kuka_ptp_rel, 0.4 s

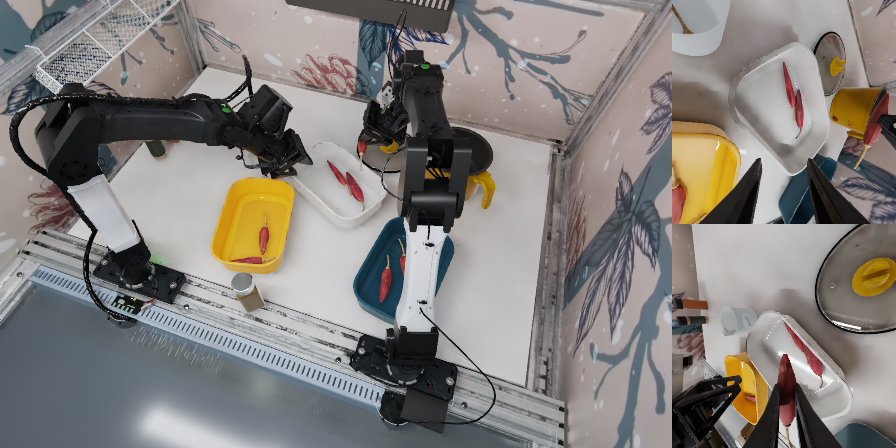R joints 17 123 116 -66 -30 11, 430 -83 165, 8 55 -83, 20 -82 -53, 17. L joints -38 93 65 -26 4 -72, 328 41 134, 43 -40 -81, 42 -70 57, 45. Camera -252 -246 842, 53 18 -83, 33 -94 0

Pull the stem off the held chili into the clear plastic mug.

R: PTP_REL {A1 0.00, A2 0.27, A3 0.24, A4 0.00, A5 0.00, A6 -0.02}
R: GRIP(14.6)
L: PTP_REL {A1 -6.14, A2 6.73, A3 -3.48, A4 20.32, A5 -1.04, A6 -1.23}
L: GRIP(45.5)
